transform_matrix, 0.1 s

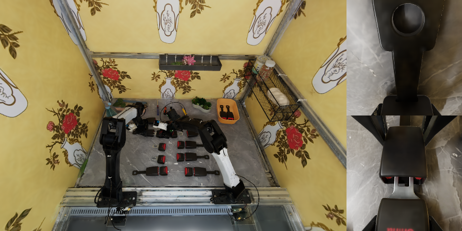R 404 87 21, 4 67 -74, 99 -11 -4, 51. L 415 193 23, -4 -25 -97, 99 -12 -1, 48. Camera -137 26 899, 63 -3 -78, -3 -100 1
right matrix: 0.105 0.993 0.045 0.404 0.731 -0.107 0.674 0.087 0.674 -0.038 -0.738 0.021; gripper: 0.051
left matrix: 0.110 0.993 -0.043 0.415 0.962 -0.118 -0.248 0.193 -0.251 -0.014 -0.968 0.023; gripper: 0.048

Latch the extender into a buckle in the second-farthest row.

right matrix: 0.050 0.997 0.054 0.409 0.686 -0.073 0.724 0.111 0.726 0.001 -0.687 0.034; gripper: 0.030
left matrix: 0.123 0.992 -0.039 0.418 0.944 -0.129 -0.305 0.174 -0.307 0.000 -0.952 0.026; gripper: 0.030
